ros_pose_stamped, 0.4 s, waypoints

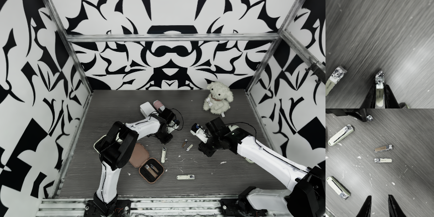R 245 -134 124, 29 30 -91, 72 -70 0, 23. L 347 41 17, 16 -20 -97, -78 -63 0, 11. Camera -122 67 885, 63 -1 -78, -1 -100 1
right_pose: {position: {x: 0.2453, y: -0.1339, z: 0.1235}, orientation: {x: -0.900, y: -0.380, z: -0.196, w: 0.083}}
right_gripper: {position: 0.0233}
left_pose: {position: {x: 0.3467, y: 0.0409, z: 0.0168}, orientation: {x: 0.895, y: -0.428, z: 0.114, w: 0.055}}
left_gripper: {position: 0.0106}

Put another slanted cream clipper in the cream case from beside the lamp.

right_pose: {position: {x: 0.2452, y: -0.1337, z: 0.1236}, orientation: {x: -0.900, y: -0.381, z: -0.195, w: 0.083}}
right_gripper: {position: 0.0234}
left_pose: {position: {x: 0.3530, y: 0.0834, z: 0.0666}, orientation: {x: 0.901, y: -0.417, z: 0.112, w: 0.053}}
left_gripper: {position: 0.0000}
